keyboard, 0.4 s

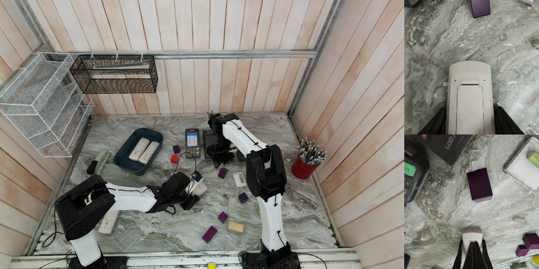R 56 803 497, -15 98 -14, 67 0 -74, 0. L -45 877 404, 50 75 43, 66 0 -75, 60. Camera 891, -1 77 64, 100 1 0

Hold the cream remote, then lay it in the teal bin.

R> a10 f1 s8 L> a32 f1 s26 i4 l5 x1
